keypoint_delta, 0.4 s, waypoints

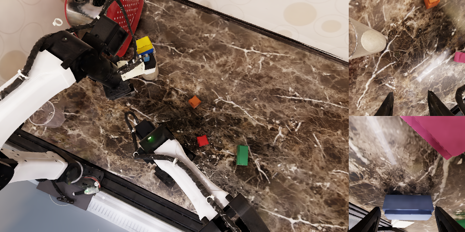R 13 743 16, 23 95 -20, 64 1 77, 76. L -138 613 247, 25 96 8, 34 -1 -94, 46. Camera 771, -1 97 25, 100 1 0

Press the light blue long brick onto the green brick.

R502506499500501505496501496 L500500500500500500500500500
